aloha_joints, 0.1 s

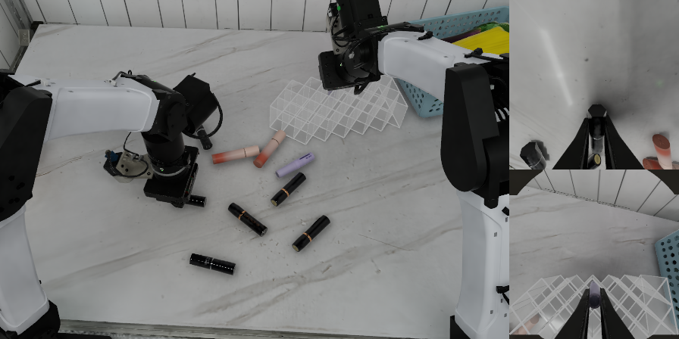R joints 18 123 96 -25 2 2, 530 -137 83, 59 15 -80, 26 -97 1, 17. L joints -29 107 67 -50 0 -112, 282 142 16, 0 0 -100, 99 -15 0, 20. Camera -149 -21 728, 57 4 -82, 6 -100 -1
[-0.512, 1.861, 1.162, -0.866, -0.001, -1.953, 0.20, 0.320, 2.147, 1.675, -0.440, 0.043, 0.042, 0.17]

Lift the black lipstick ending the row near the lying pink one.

[-0.512, 1.861, 1.162, -0.866, -0.001, -1.953, 0.12, 0.318, 2.156, 1.663, -0.413, 0.020, 0.030, 0.10]
